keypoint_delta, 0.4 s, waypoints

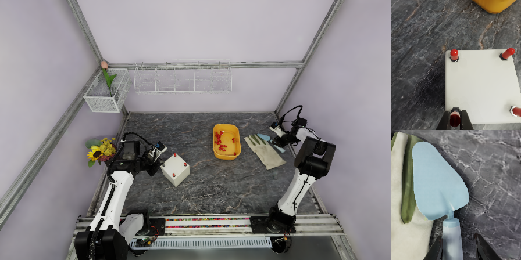R 512 846 592, -19 88 43, 84 -8 53, 35. L -172 719 379, 50 73 48, 69 0 -72, 9. Camera 877, 0 78 63, 100 0 0

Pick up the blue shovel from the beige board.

R496508499494501494502502499 L500500500497500504503500496
